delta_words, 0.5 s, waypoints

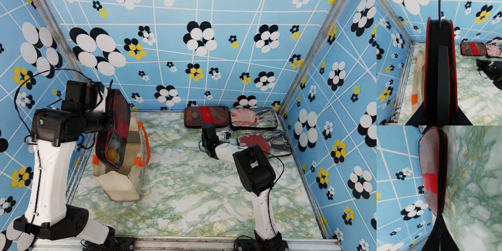R 96 849 646, -5 52 85, 3 85 -52, 0. L -269 497 429, 2 73 68, 100 -4 1, 24. Camera 914, 0 78 63, 100 1 0

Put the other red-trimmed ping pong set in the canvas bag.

R right 8 down 34 away 22 tipnear 1 cw 3 open 1 L left 5 down 7 away 3 tipnear 1 ccw 1 tipleft 2 close 24
